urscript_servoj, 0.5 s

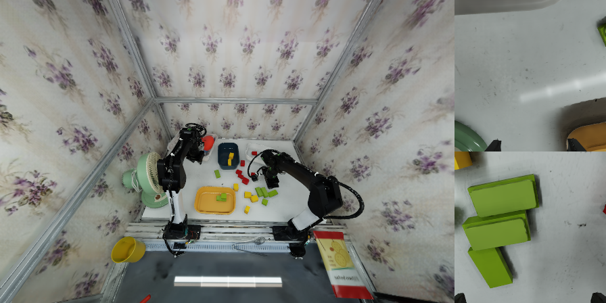R joints 21 94 71 -66 4 -75, 268 -202 99, 5 -4 -100, 99 13 4, 81. L joints -8 116 111 -86 1 10, 374 256 155, -1 -1 -100, -28 -96 1, 43. Camera -148 66 854, 66 -1 -75, 1 -100 2
servoj([0.3713, 1.6405, 1.2312, -1.1596, 0.0659, -1.3116]) # right
rq_move(24) # right
servoj([-0.1350, 2.0214, 1.9309, -1.4950, 0.0197, 0.1716]) # left
rq_move(133) # left

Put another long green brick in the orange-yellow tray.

servoj([0.3990, 1.5847, 1.1203, -1.1369, 0.0211, -1.4553]) # right
rq_move(21) # right
